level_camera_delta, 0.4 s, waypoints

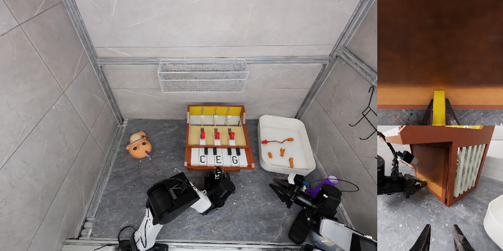R 345 744 343, -73 15 67, 68 2 74, 30. L 107 817 451, 5 31 95, 100 0 -5, 12. Camera 877, -2 73 68, 100 2 0

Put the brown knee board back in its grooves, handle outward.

R500500500500500500501 L501496504504500500488
